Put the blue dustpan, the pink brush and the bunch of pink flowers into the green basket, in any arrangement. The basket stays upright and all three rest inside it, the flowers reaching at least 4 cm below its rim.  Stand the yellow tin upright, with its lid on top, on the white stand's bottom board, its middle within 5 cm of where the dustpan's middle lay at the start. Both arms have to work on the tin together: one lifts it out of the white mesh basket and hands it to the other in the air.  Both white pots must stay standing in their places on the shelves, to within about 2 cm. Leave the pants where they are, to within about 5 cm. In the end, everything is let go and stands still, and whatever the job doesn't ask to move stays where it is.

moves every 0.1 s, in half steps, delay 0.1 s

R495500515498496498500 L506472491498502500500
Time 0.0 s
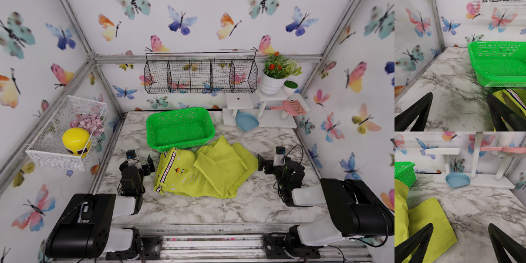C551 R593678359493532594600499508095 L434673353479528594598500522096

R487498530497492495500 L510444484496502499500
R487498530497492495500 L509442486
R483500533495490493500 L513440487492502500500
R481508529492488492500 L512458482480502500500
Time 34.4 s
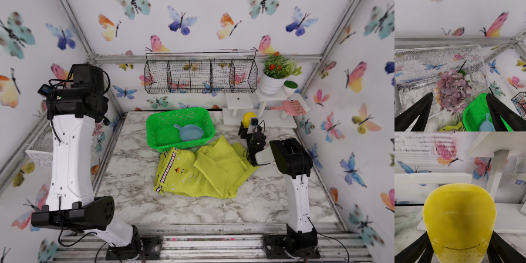C551 R579678414504500600600499496073 L407599352432560543532471590095

L502494498
L502494498
L500492498
L502494498
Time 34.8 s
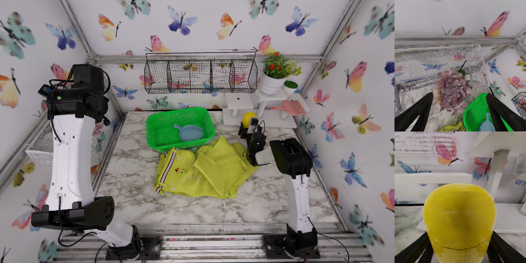C551 R579678414504500600600499496073 L407599352432559544532470590095

L502496500
hold
hold
hold
R496514520500502500505 L493516505496502489500
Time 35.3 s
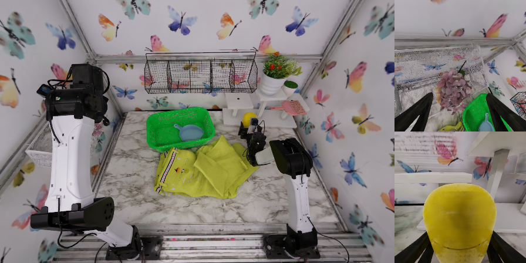C551 R579678414504501600600498496073 L407598352432559544532470590095

R493530539 L486530507491504477500
R494530564 L479550512487506464500
R500530576 L480568518481510455500
R503520554 L494566517481512463500
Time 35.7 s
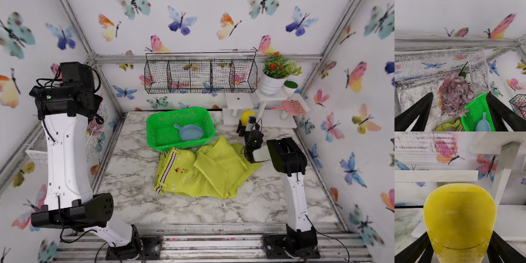C551 R577681423504499600600499496073 L402601352439567542527467591095

R504510554 L502568517481514467500
R507512561 L507566516482514469500
R510522556 L499564516483510476500
R512534539 L494568519482506480500
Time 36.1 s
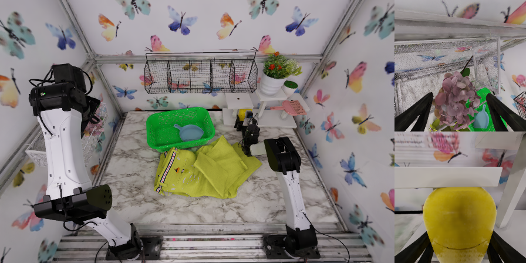C551 R576680433505498600600499495073 L400609354449577539524469592095

R513534515494500499500 L500552516485508486500
R509526506 L506540511488506489500
R508512502498498500523 L505530507491506494495
R505502503500498500523 L503526505491506494495
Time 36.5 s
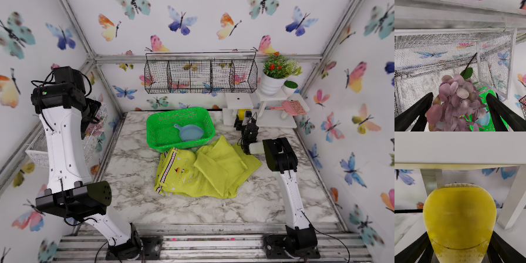C551 R577684435505500600600499495081 L399612355452580538524471593093

R507500504500498500515 L503522507491504494490
R506510501 L503514507495504495490
R506516499 L501514504495504497490
R502516498 L502510500497504497490
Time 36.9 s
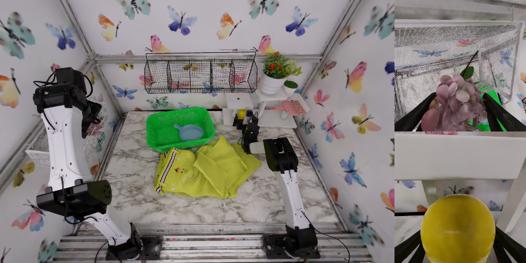C551 R578682435505498600600499495095 L400614356454581537525472593079

R498516498 L502508498496502499490
R498516498 L500506498496500499490
R498514498 L500506498496500499490
R498514498 L500506498498500500490
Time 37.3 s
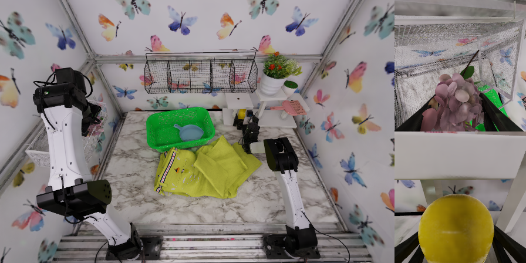C551 R578683435504498600600499496095 L400614356455581537525472593066

R498512498 L500506500498500500490
R498510498 L500506500498500500490
R498510498 L500506500498500500490
R498508498 L500506500498500500495
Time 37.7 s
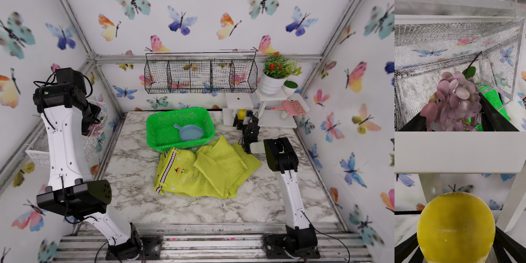C551 R578683436504500600600499496095 L400614356455581537525472593062

R500506498 L500506500498500500495
R499504467 L500492498502500502495
R497498438 L501478496503500505505
R496484444 L501478496503500505500
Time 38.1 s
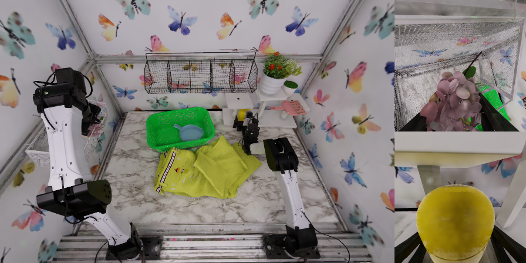C551 R579691430504507600600497496095 L400614356455581537525472593062

R497434446516502503500 L501470494507500508500
R495426439518504504500 L503464497508500510500
R492422423517504506500 L503454495510500512500
R503404429519514516500 L504436493515498518500
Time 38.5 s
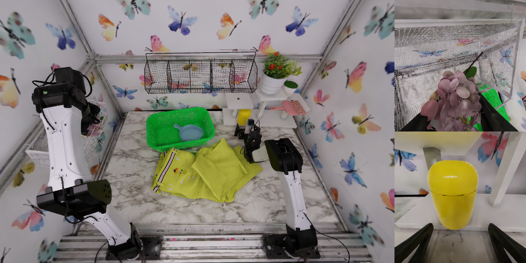C551 R579691419504509599600498496095 L400613355454581537526472593061

R517388440523524527500 L508422492518498520500
R533376460525534536500 L512416492522498523500
R543374473527540543500 L514412491523498524500
R546384477525542544500 L517412487525496526500
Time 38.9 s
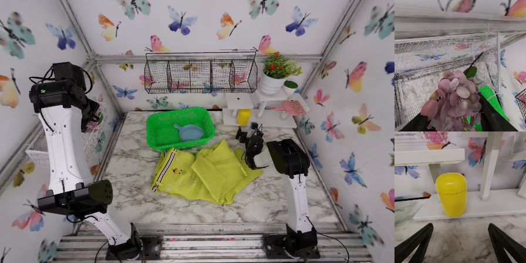C551 R581682410514507599598510485095 L402606355449576541529470591061

R546400475521542544500 L519402486529496527500
R546416475517542543500 L518398482531496527500
R544422477517544543500 L516394481534494524500
R541430482518544539495 L514396481534494524500
